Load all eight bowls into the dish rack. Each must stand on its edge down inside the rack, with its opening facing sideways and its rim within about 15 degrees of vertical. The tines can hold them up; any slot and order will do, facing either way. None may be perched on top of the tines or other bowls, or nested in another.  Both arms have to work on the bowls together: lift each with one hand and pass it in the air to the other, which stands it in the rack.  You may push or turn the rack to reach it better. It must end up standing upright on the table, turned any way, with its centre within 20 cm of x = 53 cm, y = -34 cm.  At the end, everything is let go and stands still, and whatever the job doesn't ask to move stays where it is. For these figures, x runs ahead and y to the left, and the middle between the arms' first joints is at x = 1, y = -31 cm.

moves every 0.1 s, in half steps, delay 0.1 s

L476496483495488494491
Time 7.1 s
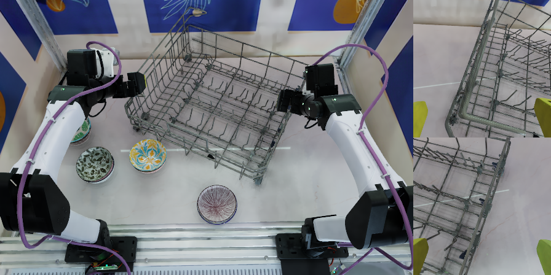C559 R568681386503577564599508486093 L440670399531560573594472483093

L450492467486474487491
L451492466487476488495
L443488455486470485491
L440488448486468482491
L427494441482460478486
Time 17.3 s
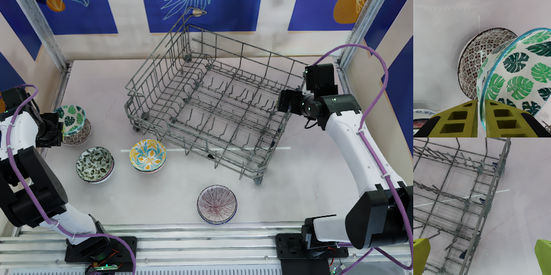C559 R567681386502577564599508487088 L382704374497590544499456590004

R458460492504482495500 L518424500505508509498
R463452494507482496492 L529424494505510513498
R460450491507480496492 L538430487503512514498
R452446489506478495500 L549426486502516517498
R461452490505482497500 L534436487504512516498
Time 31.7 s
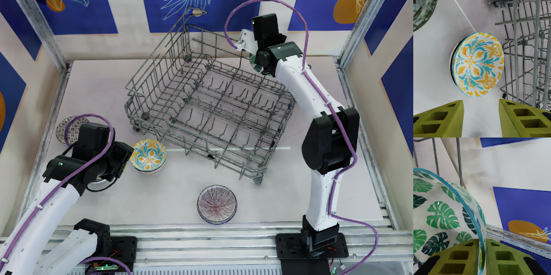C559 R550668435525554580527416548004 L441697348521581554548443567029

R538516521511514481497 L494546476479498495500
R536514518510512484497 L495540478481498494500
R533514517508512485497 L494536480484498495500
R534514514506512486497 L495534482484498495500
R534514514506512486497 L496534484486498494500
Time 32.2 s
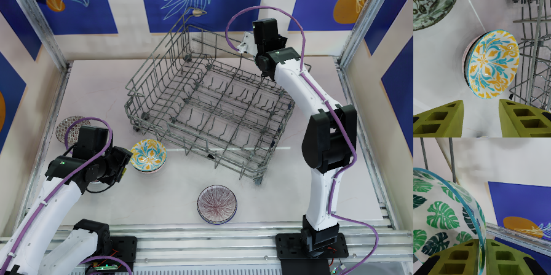C559 R554671438530549582523413544004 L439702346523584549544447572029

R532516511504510487497 L499530485487498496500
R527514509504510489497 L501526484489500496500
R523510506504508489497 L501520484490500498500
R520508503503508492497 L499518485491500500500
R520508503503508492497 L499518485491500500500
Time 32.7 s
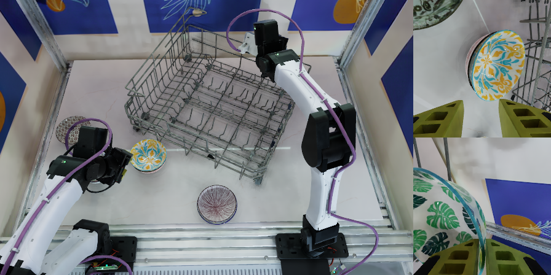C559 R555672440533547582521412542004 L439704346524585547542448574029

R521508501501508493497 L499518485491500500500
R519506502501508493497 L499516485491500500500
R513506500500506496497 L498512487493500499500
R507504501 L499508489
L497508490
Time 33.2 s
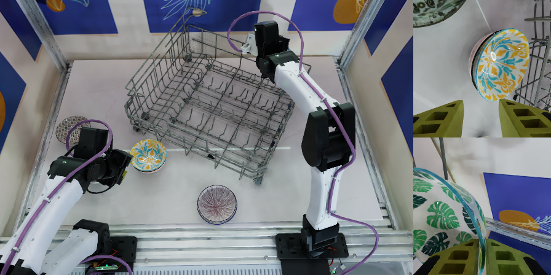C559 R558672440537545581520411540004 L439705346524586545542449575029

L498506492
L498504492
L499504494
L500502496
hold
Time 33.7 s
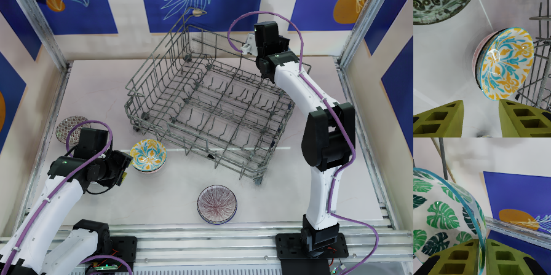C559 R558673440538545581520411540004 L439706345524587544541450576029

hold
hold
hold
R495516498500494496497 L504506507495502503500
R490530498499488489497 L508514512489502505500
R492540497500490491497 L512518519487500509500
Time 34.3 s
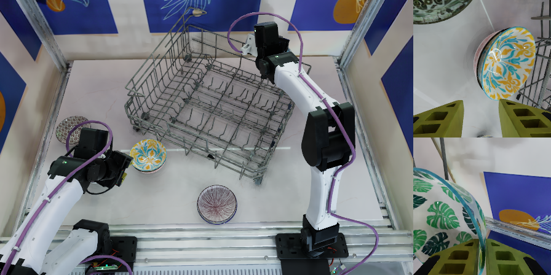C559 R558675440538545581518411541004 L439707344524588542542452577029

R491526500502492495497 L514512527489500510500
R489508505507494501497 L512508537499498507500
R488508508510494502497 L507510546509496504500
R489522505508496503497 L507518548513498504500
R490536503505496502497 L508526547515498503500
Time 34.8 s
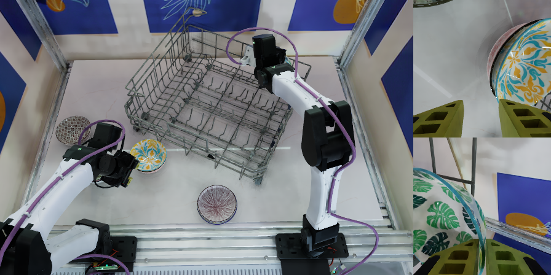C559 R558684439538545581514411543004 L442715345522593529544464582029

R489536505504496503497 L507526539513498504500
R490538507504496503497 L505518536513498504500
R491536509504496503497 L502506535513498504500
R491534509504496503497 L499502530513498504500
R491532509504496503497 L498498523511498504496
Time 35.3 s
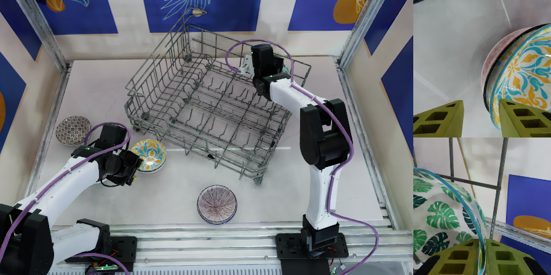C559 R558692440538544581514411543004 L443720348522593531543463582029

R493534508 L498498519509498504500
R494530505 L497496517509500504492
R495534503 L497496517509500504494
R495528498 L497498515506500504478
R493518499 L498498510504500503480
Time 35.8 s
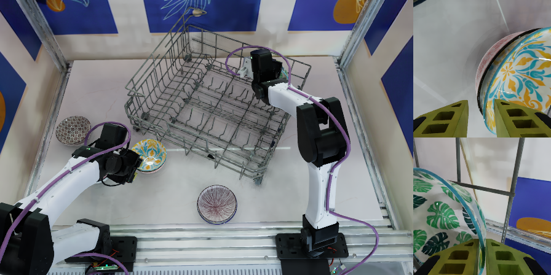C559 R558697441538542582514410540004 L443719350522592533543460581014

R493510499 L498500505502500504495
R493512499
R493510499
R493510499
R493510499
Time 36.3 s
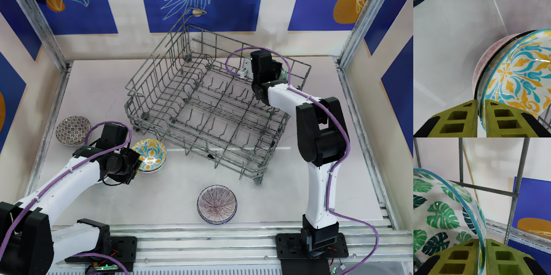C559 R558697441537542582514410540004 L443719351521591535544460580004

R495510498
R495508498
R496508497
R496506497 L497490499
R496506497 L497482499
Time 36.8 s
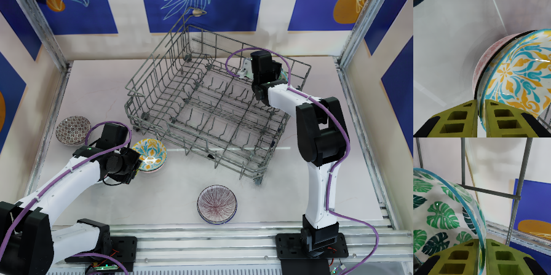C559 R558698441536543583514410540004 L443719351521591535544460580004

R498506496 L497466499
R498506496 L499452498
R499506498 L502452499
R499506498 L505450502
R499504498 L508450503504502494497
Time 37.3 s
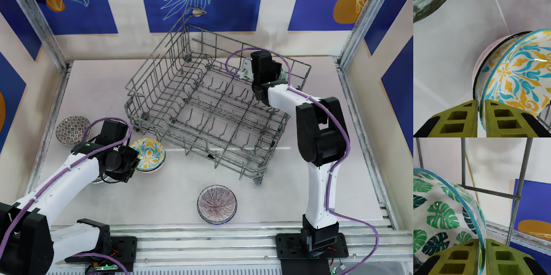C559 R558698441536543583514410540004 L442717350517593533544463582004

R499504498 L511448504505502493497
R499504498 L512448505507502492497
R499504498 L512448505509502491497
R499504498 L513448507509502491497
R501504497 L513444509511502490497
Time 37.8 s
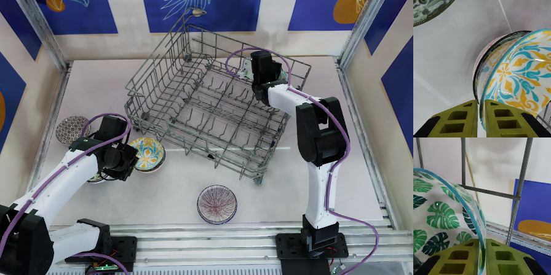C559 R558698441536543583514410540004 L441713350516594530545466583004

R501504497 L513448509511502490497
R501504497 L513454509511502490497
R501504497 L513460507511502490497
R501504497 L513460507511502490497
R501504497 L513460509511502490497
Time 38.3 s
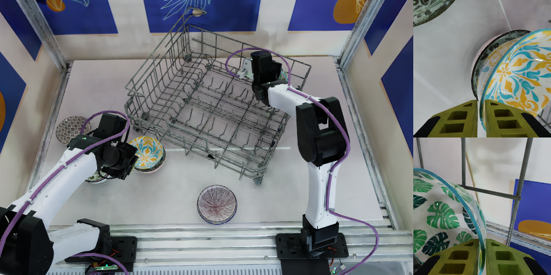C559 R558698441536543583514410540004 L441712350516594530545466583004

R501504497 L514460511512502489497
R501504497 L514466511511502490497
R501504497 L512480505505502493497
R501504497 L509494500501502493497
R501504497 L508500498
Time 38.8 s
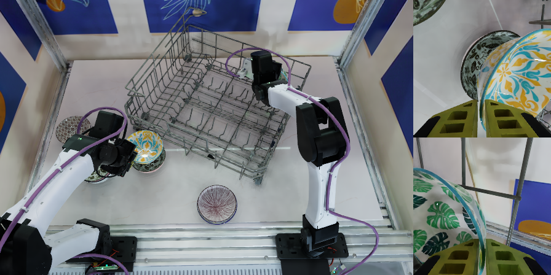C559 R558698441536543583514410540004 L442707351517592535544461581004

L505500497
L504502498
R501504497
hold
hold
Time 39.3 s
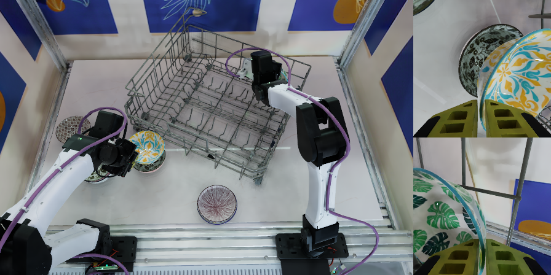C559 R558698441536543583514410540004 L443706351520592534544460580004

R501504497
hold
R500502500499500498514 L485480483503502501497
R500500500499500498511 L470460468506506499497
R502496504500500500508 L461444455508508498497
R497484504 L458450440517518498497
R494480496 L462462430523526497497
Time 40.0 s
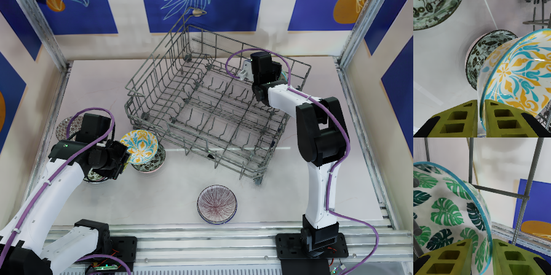C559 R558699440536545582514411543015 L438700347521589540542455578004

R493478495 L475482438520526499497
R485464474 L490502449517530503497
R471450452 L501512462516534505497
R468444447 L504512473516530505497
R464424447505498509505 L504500487522528507497
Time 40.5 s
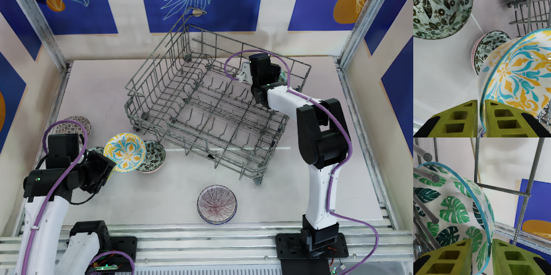C559 R556699436535547581514412545015 L432694338525581553550442565004

R466402455506496520505 L510488497525528510497
R471388461509496527500 L507488505525526510498
R461376464509492536505 L508482516527526513498
R449372465508490543505 L505472527532526515498
R451384478509490540500 L506472530529522512498
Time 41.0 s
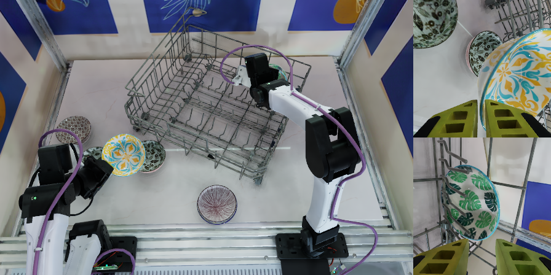C559 R550693425527557578520418553023 L432691336527574562561437549004

R440374474510488546500 L507452550537524515498
R436368467507488550500 L510434564543526518498
R425356459506488555508 L519408591551528521498
R441368472510490546508 L518416580544522516497
R440368466508492547500 L518400596548520518498
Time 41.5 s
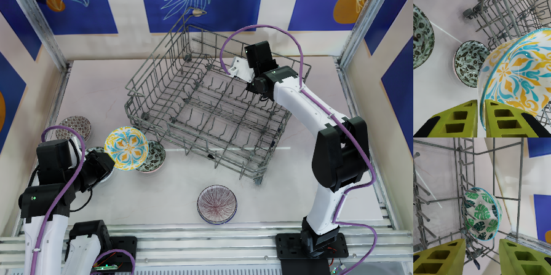C559 R540682418508566574535428560029 L434685342530567568571437530004

R435372457505492549500 L522396610548514518498
R423362450501490555500 L534384629550516519498
R438374462507492546507 L528404607545510513498
R448380464510492542507 L525414597543504510498
R453388465509494540500 L528422591540502509498
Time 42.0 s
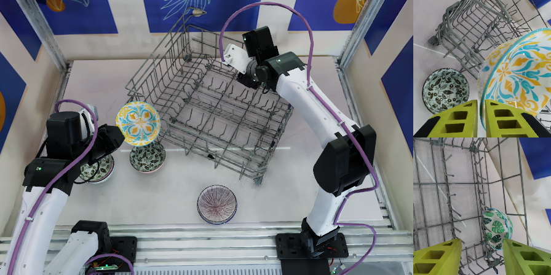C559 R529670410488572569548444567036 L440674356535559573579439511004

R443382464508492543500 L541414598539504507498
R452386475514494536500 L531420583536500504498
R451386474512494537500 L534428584535498502498
R450390472510494537500 L542430582534498501498
R441382467510492542500 L557426594535500498498
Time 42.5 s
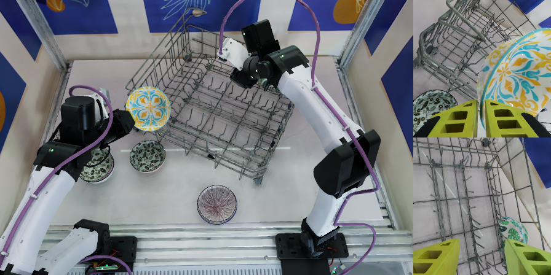C559 R522663404476573564555456571038 L448670367536555575582443502004

R451396478514492536500 L542430582532498497498
R447404480510492537500 L544434578533496494497
R443406480508492538500 L553438578533496494498
R434396480510492542500 L567440583532496493498
R442408487512492537500 L552442572529496492498
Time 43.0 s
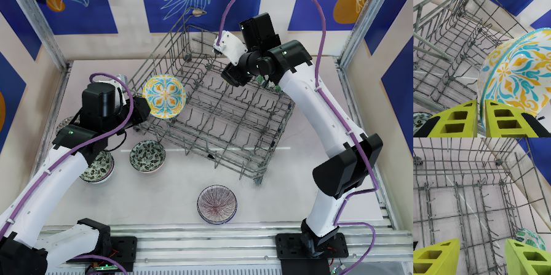C559 R514655398462570560560470574038 L458668377539551576583444495004

R444430495511492530500 L542444564529492492498
R450442503510494529500 L536442558529492490498
R448442508512492528500 L542444557529494490498
R448442513514494527500 L540448552527494491498
R453440517517494525500 L533450548524494490497
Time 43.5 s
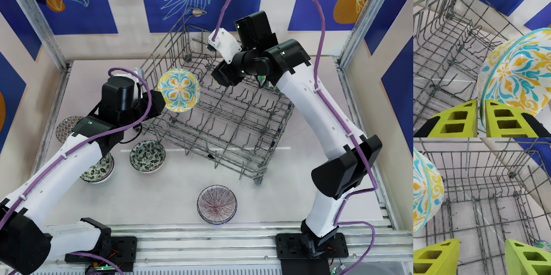C559 R507652395452568555561481577038 L467669382541549577583445491004

R455434518521494523500 L527448545524492490498
R457430522523494524500 L524446544524492490498
R458430524523496524500 L524448544524492490498
R458432524523496524500 L525448541524494490498
R458434524523496522500 L525450541523494488498
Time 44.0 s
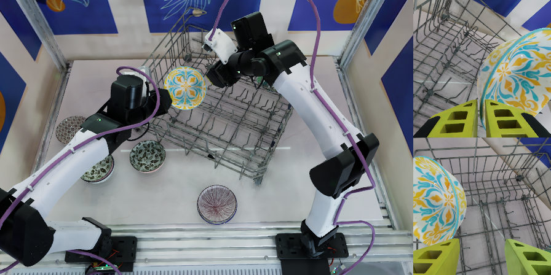C559 R503652394448567553561486578038 L470669385541548578583446489004

R463436524522496520500 L522450538521494489498
R469438523522496518500 L516448537521492489498
R472436523524496517500 L513448534521492489498
R475430522525496519500 L512448532521492489498
R475430522525496519500 L511450530521494489498
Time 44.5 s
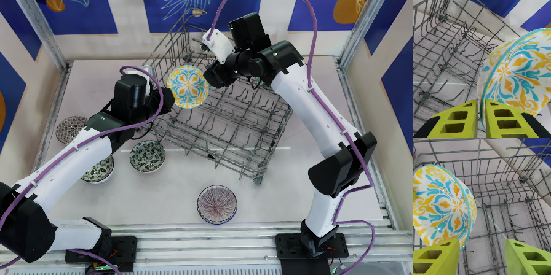C559 R501653394446567552561488579038 L472669386541547578583445489004

R475432522524496517500 L511450530520494490498
R479436520523498515500 L509454527520494490498
R482448518520498512500 L506460521516496492498
R489470514513498507500 L505470513512498494498
R494484510508500503500 L503480510507498496498
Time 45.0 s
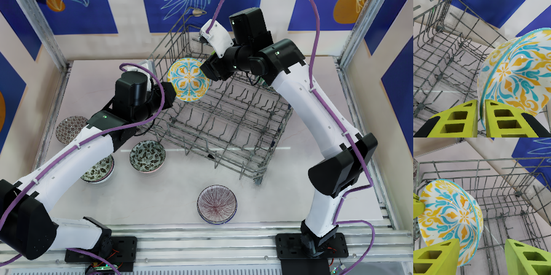C559 R499646396442559556560486578038 L473665389541541582582444488004

R498490505 L503490505
R500498504 L501496502
R501504502
R501506502 L501504497
R501506502 L501504497
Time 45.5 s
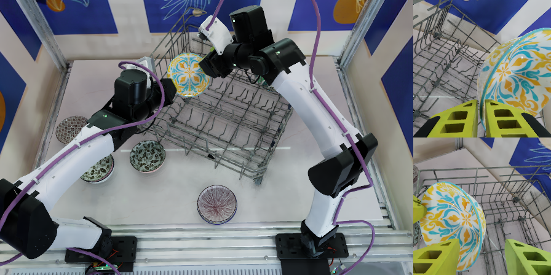C559 R498644397440556557561485578038 L473663390540538583581443487004

R503506501 L501504497
R503504501
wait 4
R492510506501502497500
R486516512502502495500
R480520514504504494500
R481516516504504494500
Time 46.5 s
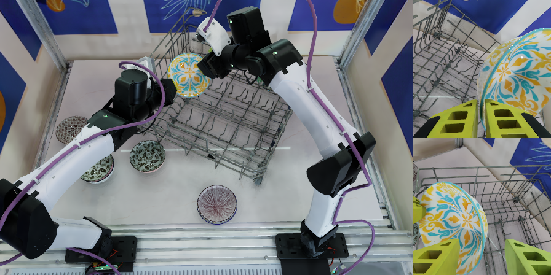C559 R496645397441557557560483578038 L474663390541538583581443487004

R490508516505504497500
R495502516504504500500
R497502515
R495508516
R494514514
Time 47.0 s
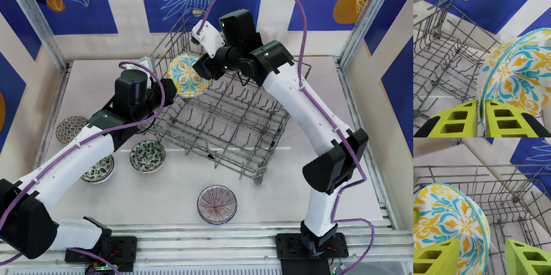C559 R494648399443557558560481577038 L474663390541538583581443487004

R496516511500502500494
R499514507499502498494
R500514504
R500514504
R500514504
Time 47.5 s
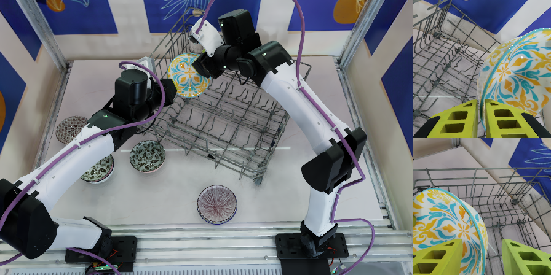C559 R493648400442556559561481577032 L474663390541538583581443487004

R502514504
R501510502499502498494
R503506501499502498494
R502506499
R500506500
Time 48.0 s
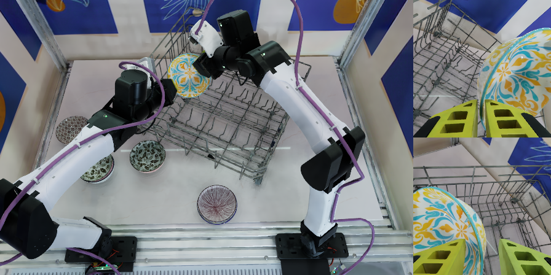C559 R493649401444557560561480577027 L473663390541538583581443487004

R499504498
hold
R500502500498500501493
R500502500498500501493
hold
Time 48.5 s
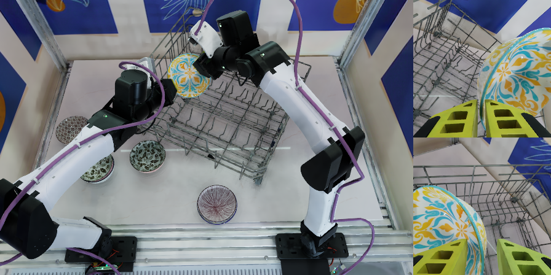C559 R493649401444557560561480577022 L473663390541538583581443487004

hold
hold
hold
R500502500500500500480
R500502500500500500480
R500502500500500500494
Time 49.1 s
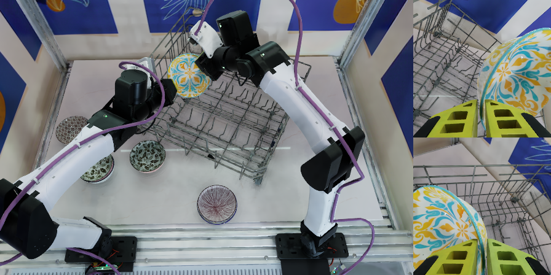C559 R493650401444558559561480577006 L473663390540539583581443487004

R503498501499502503495
R503496501499502503495
R501496502499502503496
R500496500 L501496502
R500496500 L501496502
R501496502 L501496502
R501496502 L501496502
R500496500 L501496502
R500496500 L501496502
R500496500 L501496502
R500496500 L501496502
R500496500 L501496502
R500496500 L501496502
R500496500 L501496502
R499496498
R499496498 L501496502
R500496500 L501496502502502499522
R500496500 L501496502502502499522
R500494500 L501502497500502500515
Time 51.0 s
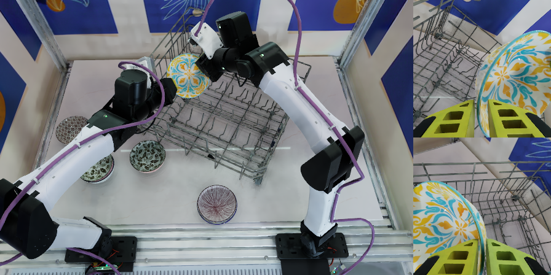C559 R493650401444558559562482576005 L473662391540536584581443486017

R498492501507494496497 L499518494493502504500
R500492500507494496497 L498522492491502505500
R500494500507494496497 L498522492491502505500
R502496508507494496497 L491512473491502505500
R505500515507494496497 L482504455493502504500
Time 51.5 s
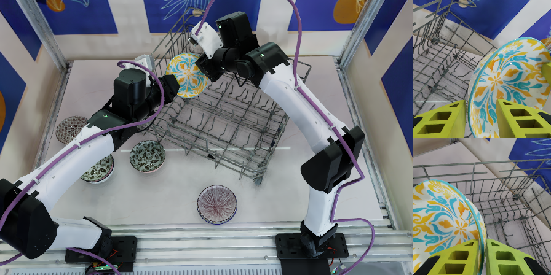C559 R493650401444559559563483576004 L474661391541535585580442485025

R512508532508498494497 L451508448489500514500
R518516549511500490497 L427518450488498524500
R518522558512502489497 L417544457483498533500
R519518560515504486497 L409568466476498541500
R519510560519506484497 L409580466471502544500
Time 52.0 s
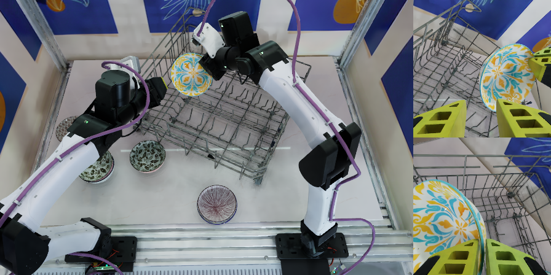C559 R496655406447560560561478576004 L464656385537537585584447487025

R517502556521506485497 L417576466470504542500
R522496561523508484497 L420570462470506542505
R525490566525508483497 L423562458472508541505
R525486563526508485497 L426548461474508538500
R526486568525510483497 L425544458473510536500
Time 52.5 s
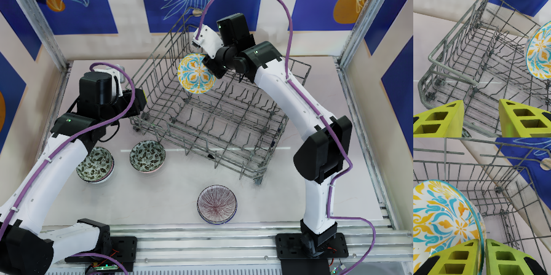C559 R499661414455562565560467573004 L448667381525557578594465495029

R529486570527510482497 L425546455471512535500
R526486568525510483497 L433544456469512532500
R531488570525510483497 L433550451464514532500
R533488573526512480497 L432556449461516529500
R530482568525510483497 L436560454459516525500
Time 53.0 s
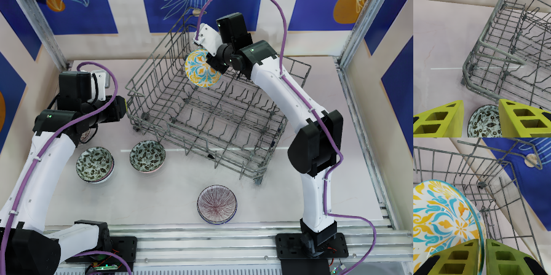C559 R503665424465561571557454568004 L433671377516569570598482496029

R532484571525512483497 L436568449454518524500
R534486572526512480497 L438566444452522520500
R532482567525512483497 L446558447456520516500
R534486572524512481497 L444560443453522513500
R536488576525512478497 L446562442448526508500
